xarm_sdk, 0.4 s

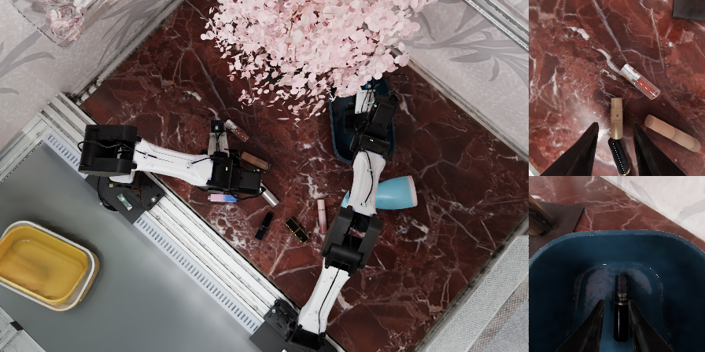R 554 -21 29, 47 49 -73, 71 -70 -1, 34. L 207 160 52, 37 37 -85, 69 -72 -1, 45. Camera 83 -92 1336, 12 10 -99, 67 -74 1
right.set_servo_cartesian([553.9, -20.9, 29.5, -179.0, -43.0, 44.9])
right.set_gripper_position(311)
left.set_servo_cartesian([207.1, 159.7, 51.6, -179.2, -31.7, 43.4])
left.set_gripper_position(412)

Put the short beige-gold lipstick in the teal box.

right.set_servo_cartesian([544.2, -25.4, 47.9, -177.9, -40.7, 44.2])
left.set_servo_cartesian([215.1, 154.0, 40.6, -181.9, -31.6, 44.3])
left.set_gripper_position(403)
